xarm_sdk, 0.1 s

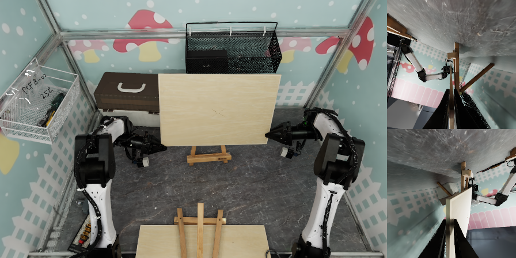R 458 -272 142, 20 91 -36, -87 33 36, 15. L 407 164 116, -2 -95 -31, 93 10 -36, 8. Camera -122 44 880, 64 0 -77, 0 -100 0
right.set_servo_cartesian([458.0, -272.0, 141.7, 134.5, 59.3, -151.9])
right.set_gripper_position(133)
left.set_servo_cartesian([407.2, 164.3, 116.1, -130.9, 61.3, 141.3])
left.set_gripper_position(74)

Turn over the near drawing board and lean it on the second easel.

right.set_servo_cartesian([454.4, -257.8, 147.5, 146.8, 61.1, -137.3])
right.set_gripper_position(78)
left.set_servo_cartesian([403.4, 158.5, 118.8, -126.8, 62.1, 144.9])
left.set_gripper_position(26)
